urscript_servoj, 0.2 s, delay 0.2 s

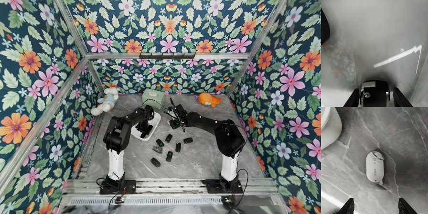R joints 35 113 78 -26 2 2, 397 -40 63, 41 25 -87, 52 -85 0, 54. L joints -22 117 80 -54 0 6, 344 171 18, -1 1 -100, -46 -89 0, 46. Camera -122 67 896, 63 -1 -78, -1 -100 0
servoj([0.6065, 1.9684, 1.3658, -0.4493, 0.0322, 0.0413]) # right
rq_move(108) # right
servoj([-0.3805, 2.0394, 1.4034, -0.9444, 0.0013, 0.0977]) # left
rq_move(129) # left

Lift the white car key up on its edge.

servoj([0.5959, 2.1084, 1.4044, -0.3474, 0.0125, 0.0091]) # right
rq_move(107) # right
servoj([-0.3686, 1.9108, 1.5089, -1.1137, 0.0795, -0.0246]) # left
rq_move(127) # left
